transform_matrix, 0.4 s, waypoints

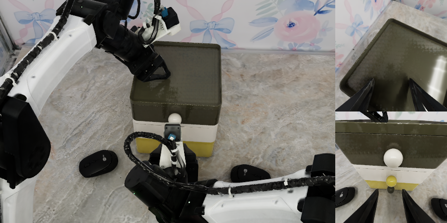R 290 20 121, 93 2 -36, 3 -100 2, 49. L 456 60 223, 29 -57 -77, -88 -47 1, 70. Camera -111 11 778, 61 3 -79, 4 -100 -1
right matrix: 0.357 0.030 0.934 0.290 0.027 -0.999 0.022 0.020 0.934 0.017 -0.357 0.121; gripper: 0.049
left matrix: 0.369 -0.883 0.290 0.456 -0.678 -0.469 -0.566 0.060 0.636 0.012 -0.772 0.223; gripper: 0.070

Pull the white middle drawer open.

right matrix: 0.356 0.026 0.934 0.296 0.028 -0.999 0.017 0.018 0.934 0.020 -0.357 0.118; gripper: 0.048
left matrix: 0.385 -0.882 0.273 0.453 -0.683 -0.471 -0.558 0.061 0.621 0.028 -0.783 0.217
